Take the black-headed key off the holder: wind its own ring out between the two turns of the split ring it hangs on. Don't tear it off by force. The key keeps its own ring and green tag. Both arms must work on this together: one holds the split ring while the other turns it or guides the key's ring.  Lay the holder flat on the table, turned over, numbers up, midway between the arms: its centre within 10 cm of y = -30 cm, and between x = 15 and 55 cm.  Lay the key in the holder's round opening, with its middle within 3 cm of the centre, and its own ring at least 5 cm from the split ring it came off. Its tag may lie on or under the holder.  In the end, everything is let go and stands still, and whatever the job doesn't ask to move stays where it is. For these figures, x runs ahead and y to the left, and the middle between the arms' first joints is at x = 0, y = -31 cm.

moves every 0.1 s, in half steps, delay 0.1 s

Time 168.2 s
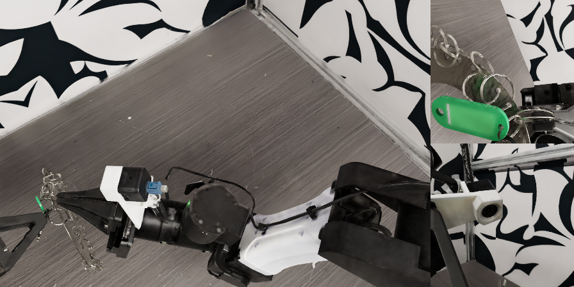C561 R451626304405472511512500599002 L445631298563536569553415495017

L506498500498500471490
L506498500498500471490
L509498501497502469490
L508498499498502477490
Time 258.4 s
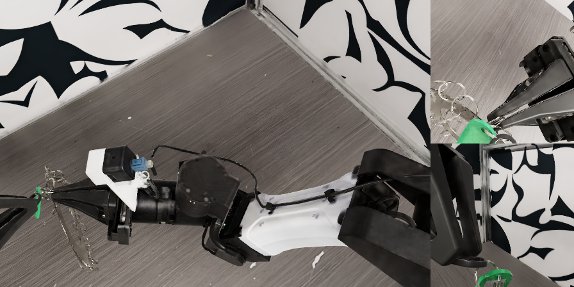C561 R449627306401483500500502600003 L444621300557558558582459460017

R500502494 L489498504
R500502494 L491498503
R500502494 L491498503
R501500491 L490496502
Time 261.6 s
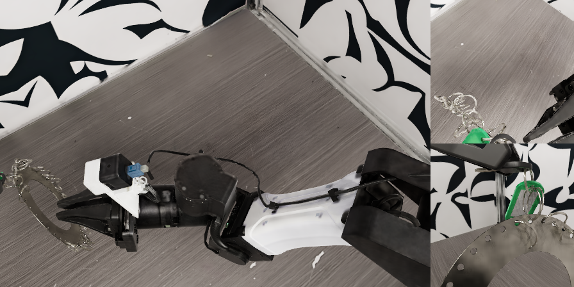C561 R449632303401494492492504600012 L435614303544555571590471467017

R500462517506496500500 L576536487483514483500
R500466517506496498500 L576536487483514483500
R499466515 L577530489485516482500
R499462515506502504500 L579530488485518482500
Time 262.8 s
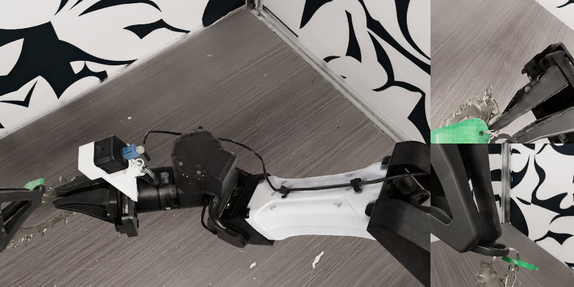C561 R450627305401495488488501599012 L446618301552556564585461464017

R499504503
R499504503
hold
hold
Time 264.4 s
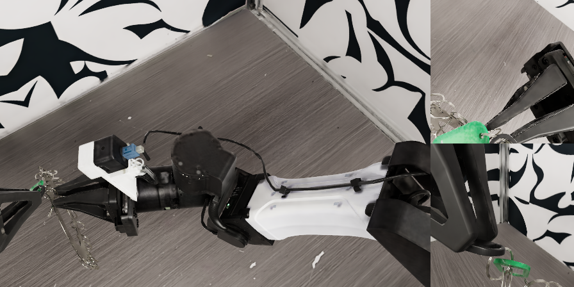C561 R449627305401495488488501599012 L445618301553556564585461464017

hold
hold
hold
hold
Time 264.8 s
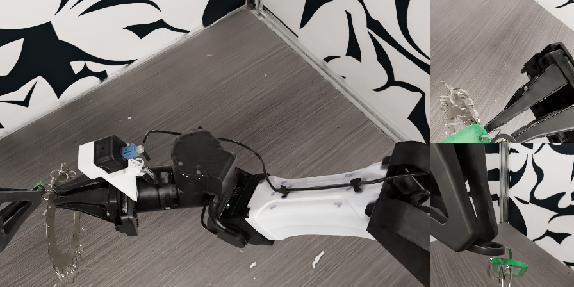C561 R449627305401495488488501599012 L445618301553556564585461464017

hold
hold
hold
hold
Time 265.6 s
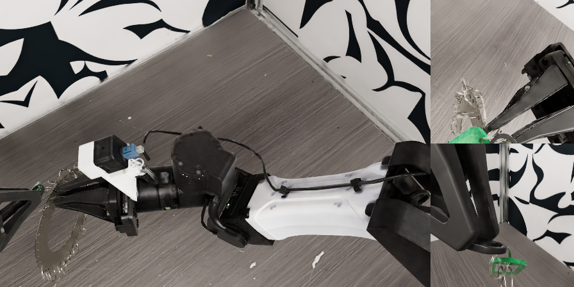C561 R449627305401495488488501599012 L445618301553556564585462464017

hold
hold
hold
hold
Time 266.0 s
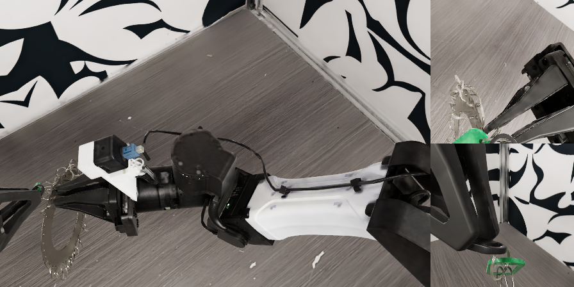C561 R449627305401495488488501599012 L445618301553556564585462464017

hold
hold
hold
hold
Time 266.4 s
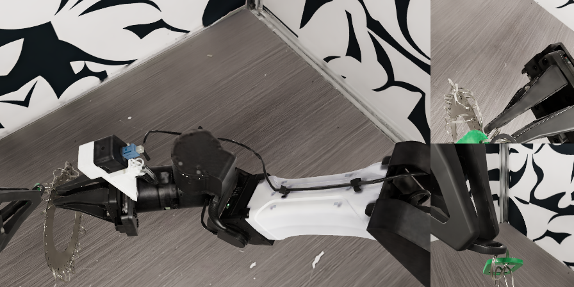C561 R449627305401495488488501599012 L445618301553556564585462464017

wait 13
R500502500
R497504499
R497506499
R497504499
hold
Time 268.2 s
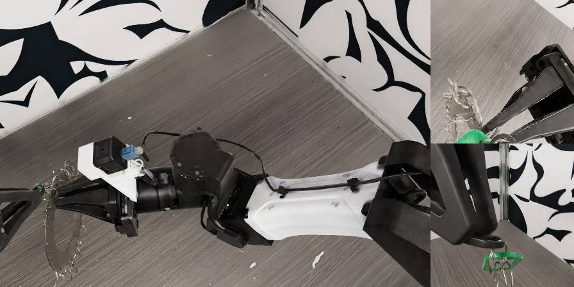C561 R449629305401496489488502599012 L445618301553556564585462464017

R499496498
R499494498
R499494498
R499494498
R499496498
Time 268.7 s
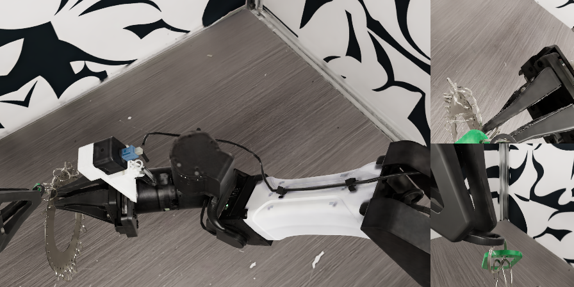C561 R449629305401496489488501599012 L445618301553556564585462464017

hold
hold
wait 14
R500500500500498489500
R501498502501496480500
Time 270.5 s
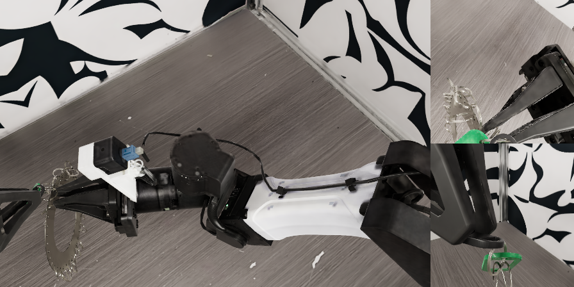C561 R449629306401496489489501599012 L445618301553556564585462464017

R502498499504494469500 L500500500503498501500
R509494495504492464500
R513488495506490464500
R517492494505490462500 L502482499507498502500
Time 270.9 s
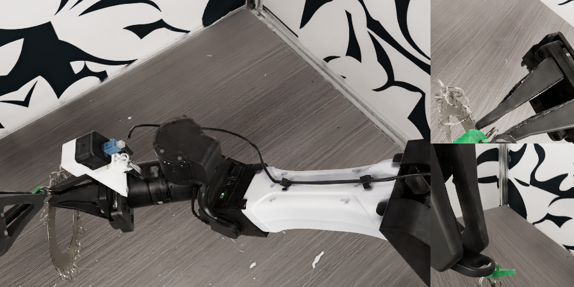C561 R447628306402512487487501599012 L445621301552556564585461464017

R518500496504492471500 L502480499507498502500
R519502493501492480500 L503484497
R520500491500494489500 L504484494
R516494492500494494500 L505484496
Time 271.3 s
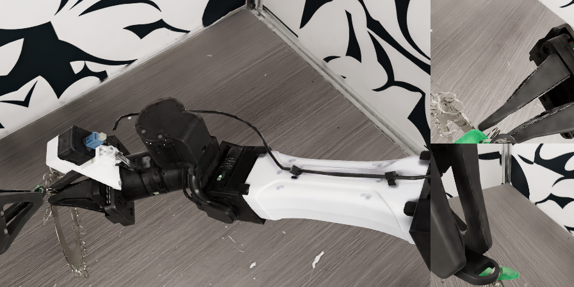C561 R448630306404522486486501599012 L445620301552556565585462465017

R514484493 L503486497
R514480493 L502494499
R511476496 L503500501
R508480497
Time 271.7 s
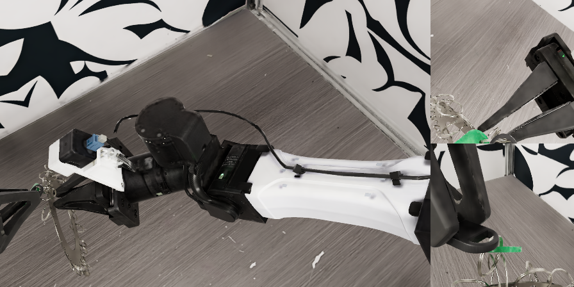C561 R449629306404524485485502599012 L445618301551555566586463464017

R503490497
hold
R500506500
R500504500
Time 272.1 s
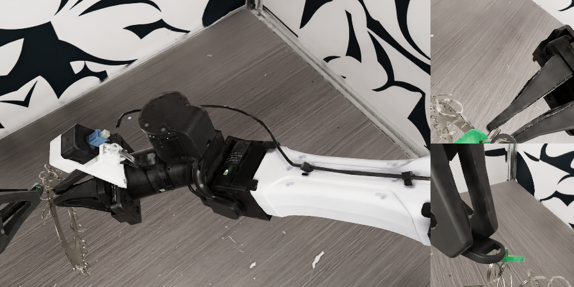C561 R449628306404523484483501599012 L445618301551555566586463464017

R500504500
R500504500
R500504500
R500504500
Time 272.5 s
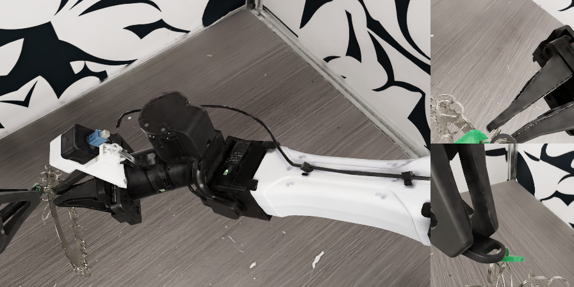C561 R449628305404523484483501599012 L445618301551555566586463464017

hold
hold
hold
hold
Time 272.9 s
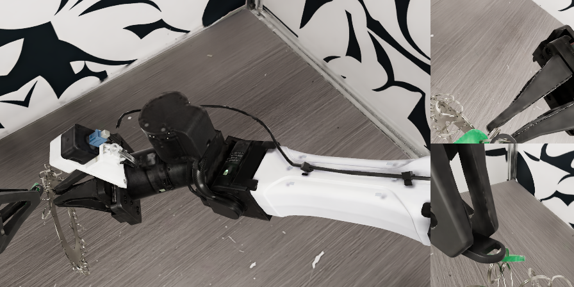C561 R449628305404523484483501599012 L445618301551555566586463464017

hold
hold
hold
hold
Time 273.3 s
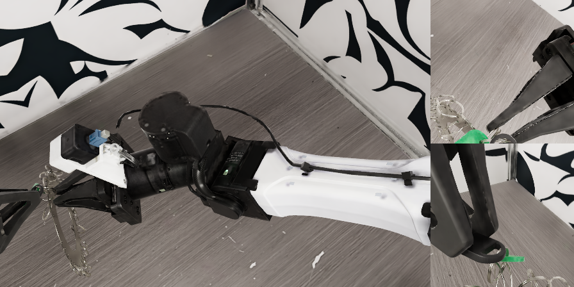C561 R449628305404523484483501599012 L445618301551555566586463464017

hold
hold
hold
hold
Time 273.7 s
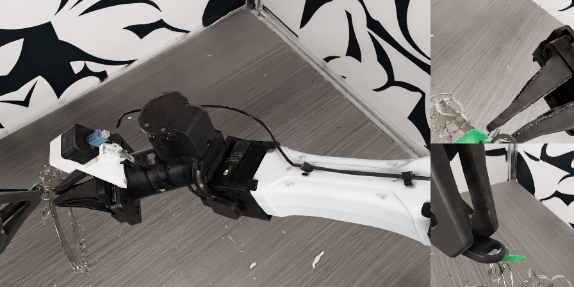C561 R449628305404523484483501599012 L445618301551555566586463464017

hold
hold
hold
hold
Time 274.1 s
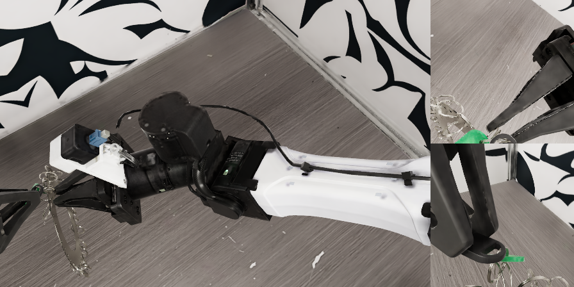C561 R450628305404523484483501599012 L445618301551555566586463464017

hold
hold
hold
hold
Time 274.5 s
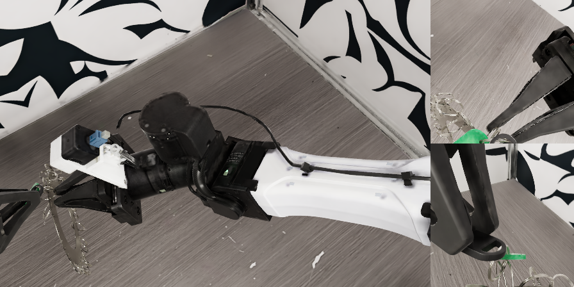C561 R450628305404523484483501599012 L445618301551555566586463464017

hold
hold
hold
hold
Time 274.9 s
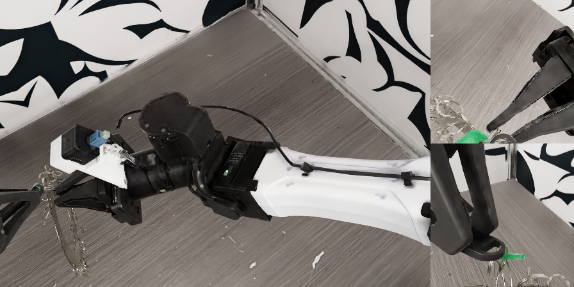C561 R450628306404523484484501599012 L445618301551555566586463464017

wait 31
R497500499
R496500499
R496500499
R496500499
R496500501
hold
hold
hold
hold
hold
R498496501
R498492501
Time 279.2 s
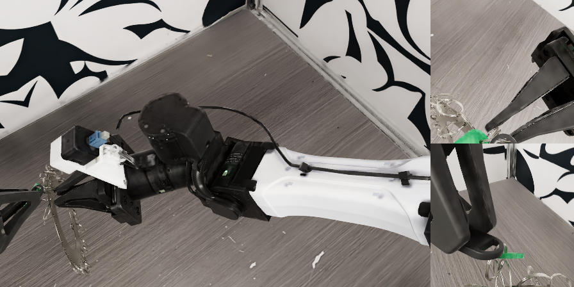C561 R449629306404524484484501599012 L445619301551555566586463464017

R498492501
R498494501
R500496500
hold
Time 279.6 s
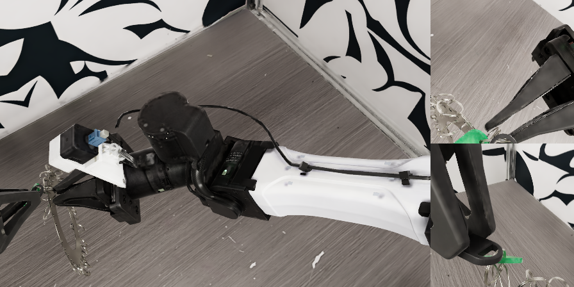C561 R449628306404523484484501599012 L445619301551555566586463464017

hold
R500500500500500500495
R500500500500500500495
R500500500500500500495
R500500500500500500495
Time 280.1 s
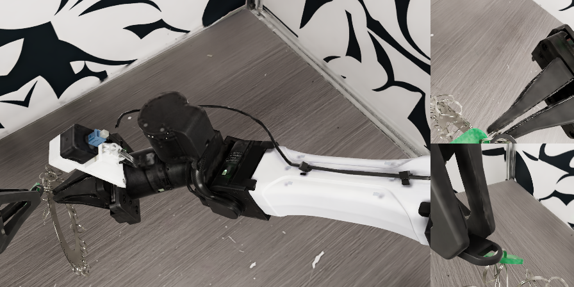C561 R449628306404523485484501599003 L445619301551555566586463465017

hold
hold
hold
hold
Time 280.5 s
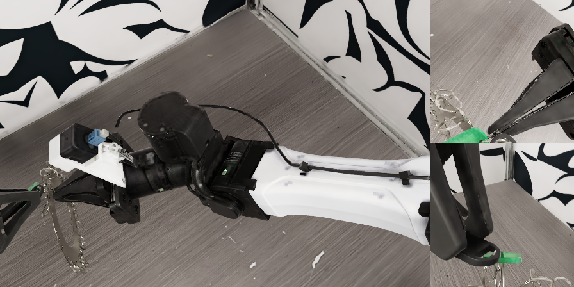C561 R449628306404523485484501599002 L445619301551555566586463465017

R501500497498498501505
hold
hold
R501500496
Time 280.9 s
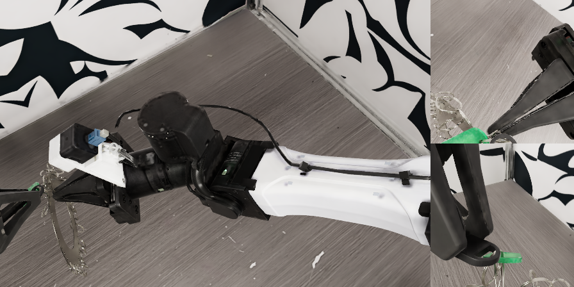C561 R449628306404523485484501599002 L445619301551555566586463465017

R501500496
hold
hold
hold
hold
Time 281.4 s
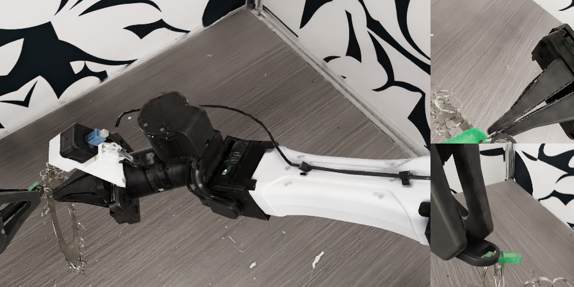C561 R449628306404523485484501599002 L445619301551555566586463464017

hold
hold
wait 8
R500502500500506506500 L499504496498496501500
R499502498500512511500 L498506490498494501500
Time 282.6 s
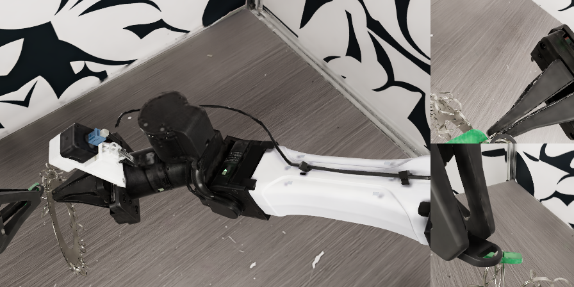C561 R449628306404522484484502599002 L445618301551555566586463464017

R498502501499520515500 L495508487498490501500
R497500503498524518500 L494510483499486503500
R495488504500526523500 L490502484501482502500
R493478509500526528500 L487494488502480499500
